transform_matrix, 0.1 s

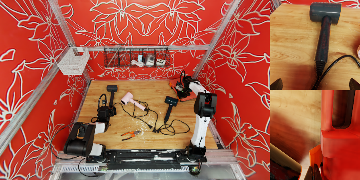R 464 -345 52, 15 6 -99, 25 -97 -2, 0. L 349 303 73, 86 12 -49, 14 -99 0, 96. Camera -137 68 877, 65 0 -76, -1 -100 -1
right matrix: 0.957 0.249 0.148 0.464 0.242 -0.968 0.061 -0.345 0.159 -0.023 -0.987 0.052; gripper: 0.000
left matrix: 0.487 0.140 0.862 0.349 0.068 -0.990 0.122 0.303 0.871 -0.001 -0.492 0.073; gripper: 0.096

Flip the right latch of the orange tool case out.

right matrix: 0.942 0.256 0.216 0.474 0.248 -0.967 0.064 -0.343 0.225 -0.007 -0.974 0.072
left matrix: 0.487 0.140 0.862 0.349 0.068 -0.990 0.123 0.303 0.871 -0.001 -0.491 0.073
